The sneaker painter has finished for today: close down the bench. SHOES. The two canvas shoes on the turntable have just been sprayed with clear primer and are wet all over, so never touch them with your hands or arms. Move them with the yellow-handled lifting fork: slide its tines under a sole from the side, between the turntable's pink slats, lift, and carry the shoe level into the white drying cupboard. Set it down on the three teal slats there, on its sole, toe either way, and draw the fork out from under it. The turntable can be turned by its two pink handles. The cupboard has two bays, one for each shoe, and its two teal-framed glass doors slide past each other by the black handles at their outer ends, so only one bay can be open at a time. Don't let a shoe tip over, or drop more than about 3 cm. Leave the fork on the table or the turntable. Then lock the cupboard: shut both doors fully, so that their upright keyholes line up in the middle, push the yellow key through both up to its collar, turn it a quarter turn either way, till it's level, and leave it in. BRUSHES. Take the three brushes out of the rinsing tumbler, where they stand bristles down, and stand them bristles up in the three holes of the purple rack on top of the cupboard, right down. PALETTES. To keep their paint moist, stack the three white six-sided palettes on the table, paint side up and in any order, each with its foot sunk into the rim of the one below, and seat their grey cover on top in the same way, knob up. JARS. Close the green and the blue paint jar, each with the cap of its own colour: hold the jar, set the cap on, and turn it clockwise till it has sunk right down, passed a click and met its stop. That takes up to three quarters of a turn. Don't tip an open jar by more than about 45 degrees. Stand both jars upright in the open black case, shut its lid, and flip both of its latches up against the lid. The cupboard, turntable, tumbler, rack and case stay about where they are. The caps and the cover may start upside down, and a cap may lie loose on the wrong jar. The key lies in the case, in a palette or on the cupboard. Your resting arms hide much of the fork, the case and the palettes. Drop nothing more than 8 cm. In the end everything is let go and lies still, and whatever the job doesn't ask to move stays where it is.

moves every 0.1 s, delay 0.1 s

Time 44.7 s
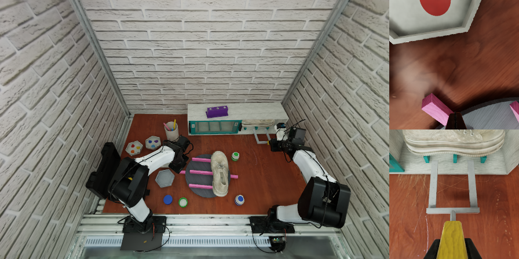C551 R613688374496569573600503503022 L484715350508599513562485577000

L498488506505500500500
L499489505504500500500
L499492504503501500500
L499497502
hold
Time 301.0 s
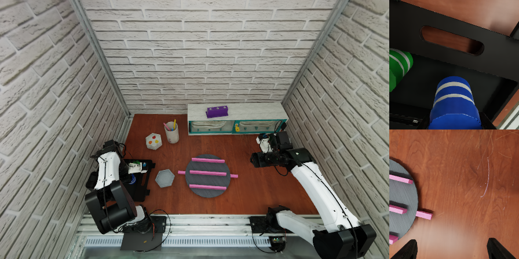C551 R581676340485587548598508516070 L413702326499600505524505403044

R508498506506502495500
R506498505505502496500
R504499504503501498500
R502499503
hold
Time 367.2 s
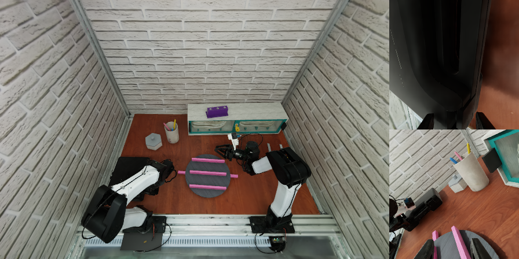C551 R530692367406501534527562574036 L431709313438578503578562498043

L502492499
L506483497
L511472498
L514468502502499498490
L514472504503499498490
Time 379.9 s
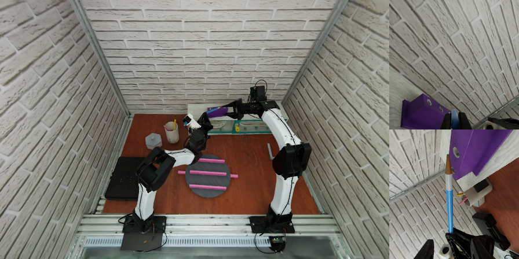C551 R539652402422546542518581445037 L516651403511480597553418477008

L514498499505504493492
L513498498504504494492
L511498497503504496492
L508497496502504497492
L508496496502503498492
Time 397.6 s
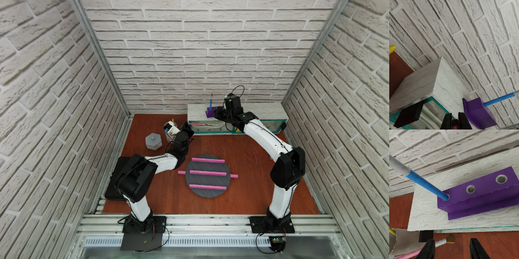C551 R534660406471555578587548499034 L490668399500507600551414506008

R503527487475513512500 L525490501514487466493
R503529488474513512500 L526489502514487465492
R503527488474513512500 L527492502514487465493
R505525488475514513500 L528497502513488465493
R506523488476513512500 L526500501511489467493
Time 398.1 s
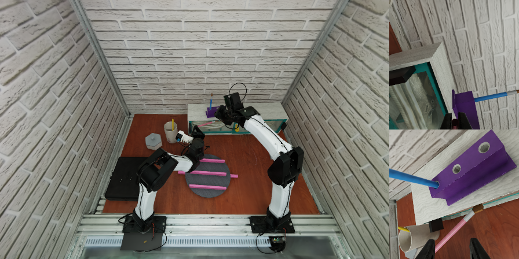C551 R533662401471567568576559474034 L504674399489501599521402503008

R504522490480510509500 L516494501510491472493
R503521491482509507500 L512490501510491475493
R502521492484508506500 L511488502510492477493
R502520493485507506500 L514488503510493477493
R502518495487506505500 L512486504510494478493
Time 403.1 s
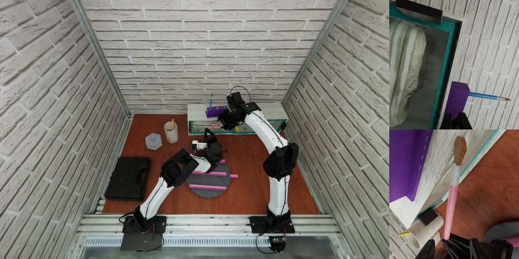C551 R536673394466584543548555432035 L517678399473496596477403490009

R492505513500502513500
R487498512502501511500
R486500510502500508500
R488504508501500506500
R490506507501500505500
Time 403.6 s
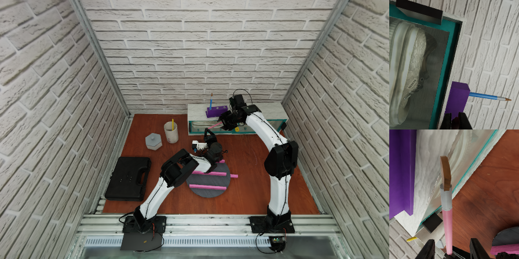C551 R536677398460581543540558429035 L517679399473496596477403490008

R491506506501499504500
R490504506501499503500
R489504507501499503500
R490503506501499503500
R490499505502499503500
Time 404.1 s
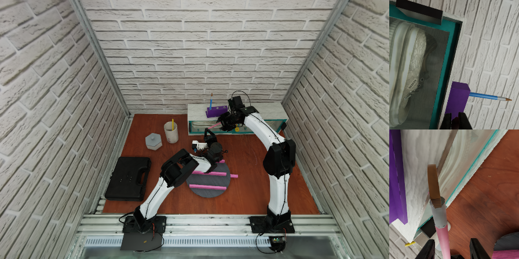C551 R536681400460581542539557428035 L517679399473497596477403490008

R491495504502499503500
R491494503502499503500
R491495502502499503500
R491495502502499503500
R492495502502499503500
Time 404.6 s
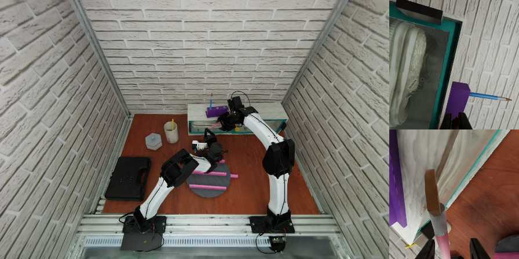C551 R535682400459581543538558428035 L517679399473497596477403490008

R494496501501499502466
R497498501500499501466
R499498501500500501486
R500499500500500500493
R500499500500500500493
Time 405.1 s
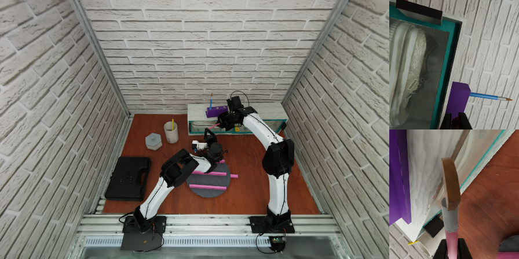C551 R533681401457579543538559429009 L517679399472497596478403490008

R500499500500500500493
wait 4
L500499500501501499526
L500499500501501499526
L501499500501501499519
hold
L501502500
L501502500
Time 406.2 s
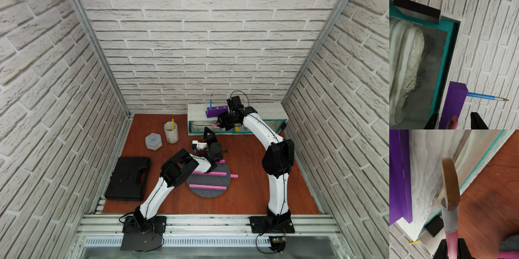C551 R533680401457579544537559429009 L517678399472496596476404489033

L500502500
L500502500
L503504487
L507505474
R501495502505497496493 L503504471499500504500
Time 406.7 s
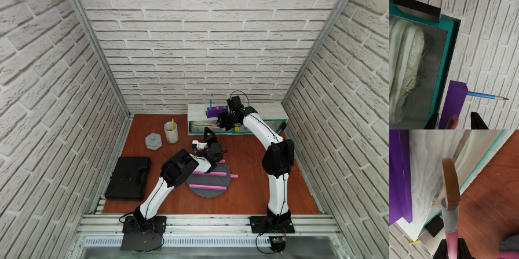C551 R533680401457579544537559429009 L517678398474496596476404489033

R502490504510494492493 L500500472499501506500
R502485506515492488493 L487492485500502510500
R504479509519490485493 L478484494501503514500
R505473511522490484493 L473474502503506517500
R507467512523489484493 L472468506504508518500
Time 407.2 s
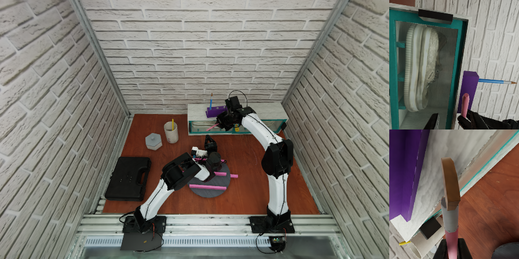C551 R533681401461580547549561437009 L518685389480497598490401495033

R508462512525489484493 L474468507504510520500
R508457512526489484493 L477471506504512522500
R507454512527489484493 L480473505503513523500
R507456511527489484493 L480474505503513524500
R508461510526489484493 L481475505503513524500
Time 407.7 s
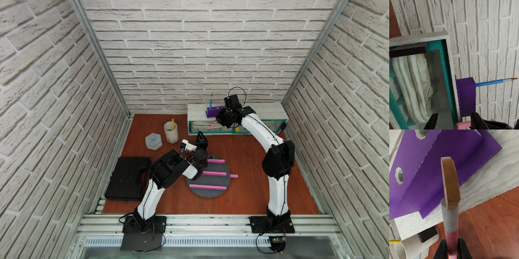C551 R535675405468574559568561460009 L507680392493493600515401494033

R508464509525490484493 L482477504503513525500
R508464510525490484493 L482481504502513526500
R507461511526490484493 L482484504501514527500
R506459510526489484493 L482485504501514527500
R506458510527489484493 L483486503501514527500
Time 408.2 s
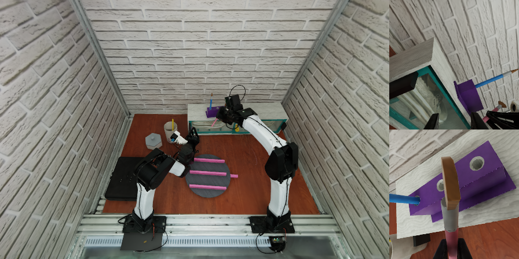C551 R537670409471565570583554484009 L498675395510493599541410489033

R506457510527490484493 L484488502501514527500
R506457509527490484493 L484490501501514528500
R506456509527490484493 L483491501501514528500
R506455508527489484493 L483492501500514528500
R506454508527489485493 L483494501500514528500
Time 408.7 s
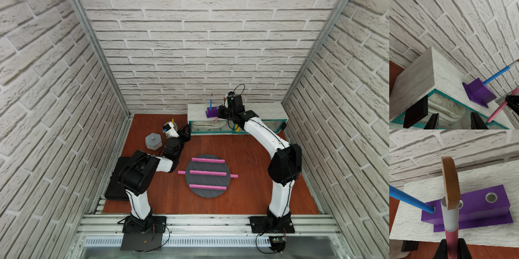C551 R538663413471553580592537509009 L489672398525498597565426482033

R507454508527490485493 L484495501500514528500
R508455508527490485493 L484494502501514527500
R507455507527490486493 L484490504502515527500
R508457506524491488493 L484488504503515527500
R508459505521493490493 L483489504504515527500
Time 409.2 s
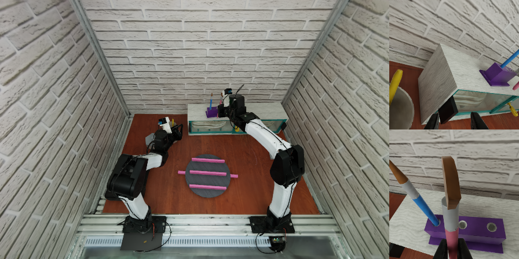C551 R539657417468539586595515529009 L480675400538512592581448473033

R507463502517495494493 L483493504504515527500
R506468499513497498493 L483496504503515527500
R506472497510498500493 L484497505503514525500
R507474497508499501493 L487500504503513523500
R507475497507500501493 L490504503502511520500
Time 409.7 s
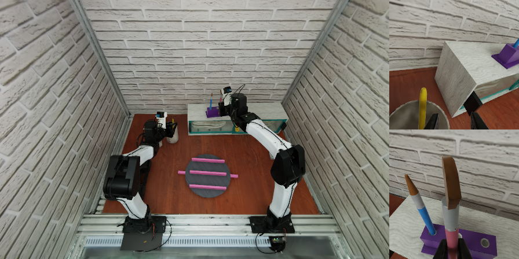C551 R539653419465533588593504535009 L472675403547524585587474459033

R507475496507500502493 L494506501501508514500
R506478497506500502493 L494506502501506512500
R503484498505500501493 L493503503501505510500
R501494500 L491499505502504510500
R499504501 L489498506503504510500
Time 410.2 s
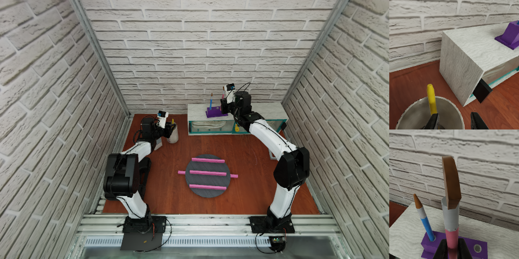C551 R541645418465526590593503536009 L470679404551532580586487451033

R499508501 L490499505503504510500
R499507501 L491500505502504510500
R499506501 L493498503502503507500
R499506501 L495496502502502505500
R499506501 L496495502502501503500
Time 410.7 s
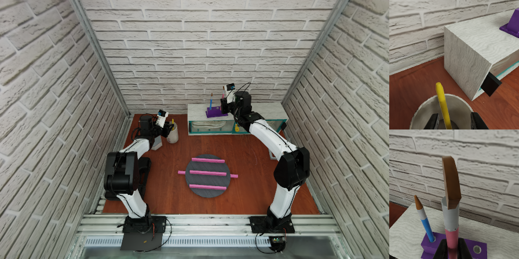C551 R541645418465526590593503536009 L467681405551536578585495447033

R499506501 L497494502502500502500
R499506501 L496492503503500502500
R500506501 L496492503503500501500
R500505501 L496493503
R500505501 L498494502
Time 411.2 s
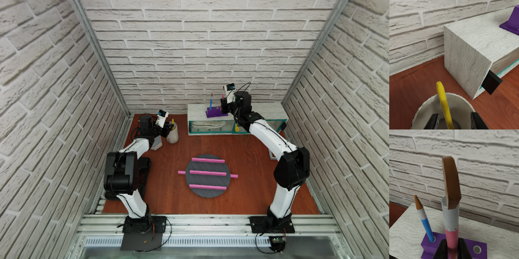C551 R541645418465526590593503536009 L467681405551537578584497446033

R499505501 L500496501
R500505501 L501497501
R500505501 L500498500
R500503500 L500498500
R499502500
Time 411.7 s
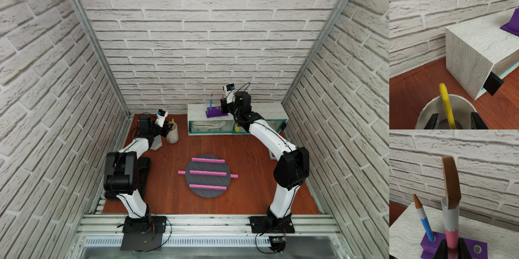C551 R541646418465526590593503536009 L466680405551536578584497446033

hold
hold
hold
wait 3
R498499507 L500501508500498495500
R495500513 L499503515500496490500
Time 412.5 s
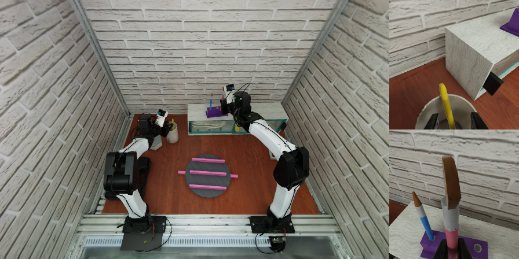C551 R541647418465527590593503536009 L466680405551536578584497446033

R493498519 L500506520500495487500
R493494520500500501493 L500509521499495487500
R494490518 L504508521499496490500
R494489516 L508504521501498493500
R497492509 L510503519501499496500
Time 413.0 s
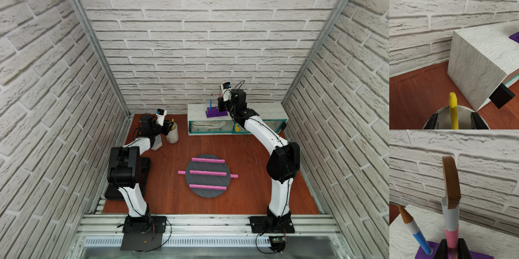C551 R538649426465529589593503536009 L466683412551531580586487450033

R499494504 L510505516501499497500
R500493501 L509507509
R500490501 L506507505
R500489501 L503506503
R500490501 L502506503
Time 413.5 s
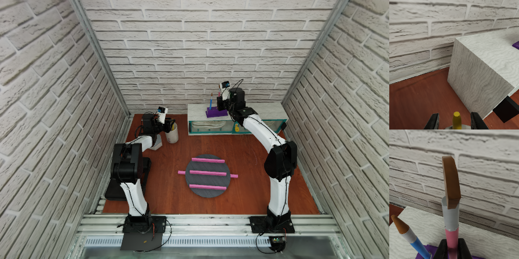C551 R537649427465529589593503536009 L468682416552527581585486450033

R500498500 L502506503
R501504500 L502507503
R500508500 L502507502498498500466
R500511500 L501504501499499500466
R501512500 L500501501499499500487
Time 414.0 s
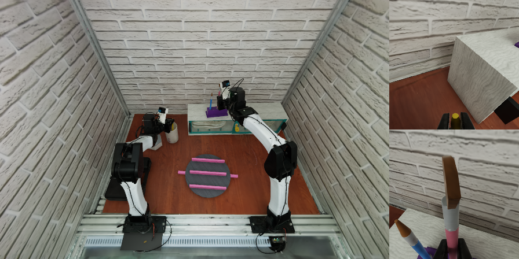C551 R537649427465529589593503536009 L469684417551528581586485451010

R501511500 L499501501499499500492
R500510500 L499501500500500500492
R500511499 L500501500500500500492
R500508499
R500508499
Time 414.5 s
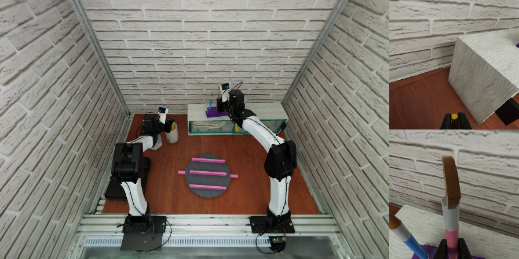C551 R537653428465529589593503535009 L469684417551528581586485451008

R500508498
R500509498
R500506498
R500501498
hold
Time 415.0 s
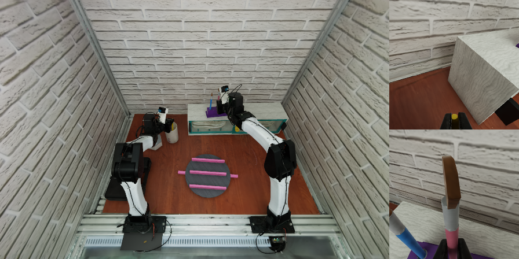C551 R537657428465529589593503535009 L469684417551528581586485452008

hold
hold
hold
R500498498
R500497498
R500496498
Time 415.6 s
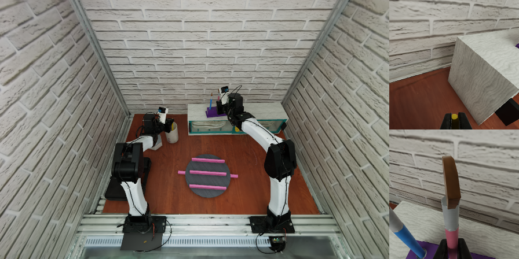C551 R537658428465529589593503535009 L469684417551528581586485452008

R500495498
R500495498
R500495498
R500495498
R500502498 L499488501
R501508499 L498475502
R501512499 L499461505
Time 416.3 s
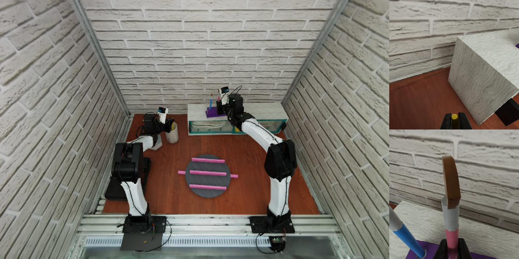C551 R537658428465528590593503535009 L469683417551528581586484452008

R500515500 L499449507
R500514500 L499449505
R499510500 L499446500
R500508500 L499445495
R500507501 L499442494
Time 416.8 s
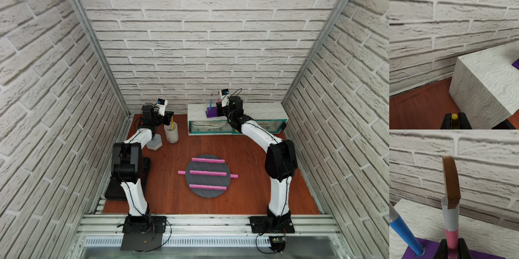C551 R537660427465526590593504536009 L469671422551528581586484452008

R500507501499500499519 L499439492
R500506500499500499519 L499438491
R500506500499500499515 L501450487497500500492
R500504501 L503460484495500500492
R505500488 L509478476489501499492
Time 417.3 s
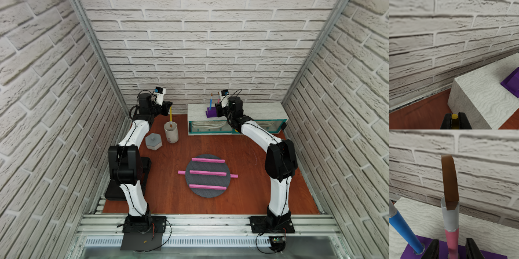C551 R537661427465527589593504536026 L469654423551528581586485451008

R510497475 L516489471484501499492
R511495467502499498508 L522498465479501498492
R508485469507497498508 L525500461476501498492
R501485470514493496505 L525504458474500497492
R496494470517489493500 L524506457474500497492
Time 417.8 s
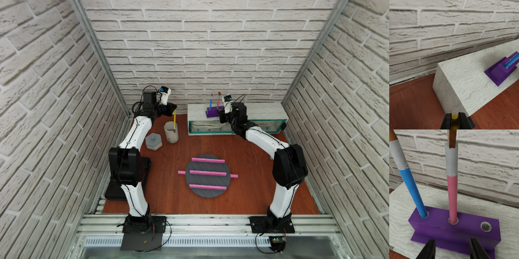C551 R541664416464530588593502537034 L477656415553545572585474454008

R492501467520486490500 L523511456473499497492
R488500467522484489500 L523512456473499497492
R488490477519487492500 L515505466480499498492
R487485477521487492500 L515507467480499498492
R487484473523486492500 L516512467479499498492
